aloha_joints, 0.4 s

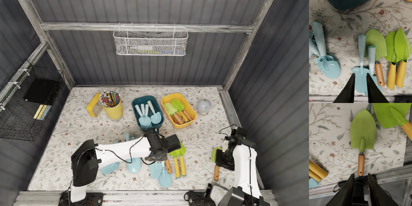R joints -26 63 45 -72 0 -7, 138 -371 91, 1 0 -100, -32 -95 0, 33. L joints -67 114 93 -63 -15 -67, 192 -50 86, 27 1 -96, 0 -100 -1, 27. Camera -106 -40 893, 62 -1 -79, -1 -100 0
[-1.172, 1.992, 1.618, -1.097, -0.258, -1.170, 0.29, -0.462, 1.098, 0.793, -1.258, 0.003, -0.115, 0.36]

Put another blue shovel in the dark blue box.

[-1.134, 2.057, 1.510, -0.886, -0.234, -1.116, 0.29, -0.474, 1.152, 0.602, -0.982, -0.002, -0.094, 0.35]
